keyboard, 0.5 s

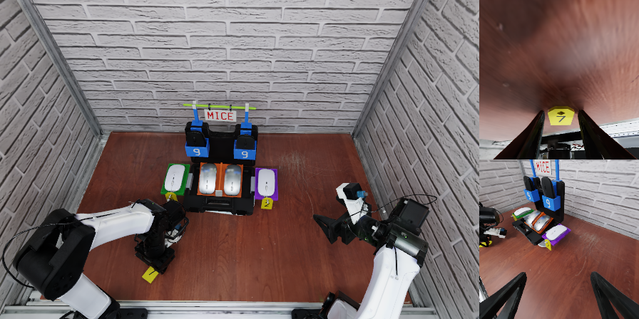R 252 639 354, -56 41 72, 79 1 61, 92. L -249 867 274, -13 96 -23, 85 -1 -52, 52. Camera 881, 1 77 63, 100 -2 0

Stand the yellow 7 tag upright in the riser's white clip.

L> r27 s1 x22
